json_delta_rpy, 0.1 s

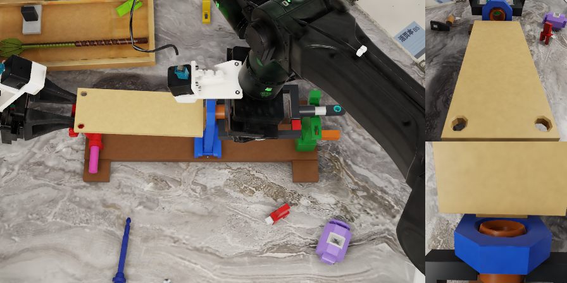R 322 -61 122, 0 19 -98, 100 2 0, 79. L 323 180 109, 0 -96 -27, -100 0 1, 28. Camera -4 -6 834, 36 -2 -93, 1 -100 3

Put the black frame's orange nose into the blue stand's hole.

{"right": {"position": {"x": -0.6, "y": -0.5, "z": -0.2}, "rotation": {"roll": 0.2, "pitch": 0.1, "yaw": -0.1}, "grip": 0.40}, "left": {"grip": 0.30}}
